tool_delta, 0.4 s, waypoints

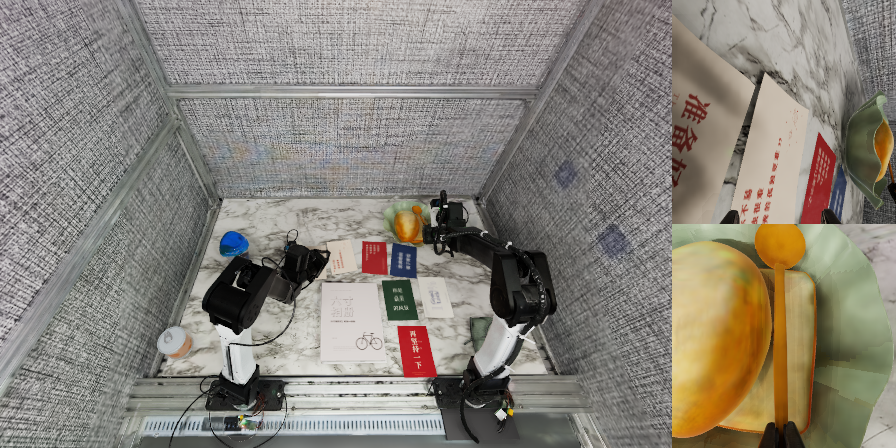R 340 800 625, -5 75 66, 100 0 8, 4. L -36 841 541, 51 47 72, 44 -86 25, 40. Camera 889, 0 77 64, 100 0 0

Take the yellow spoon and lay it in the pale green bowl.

R500500500500500500536 L500500500500500500460
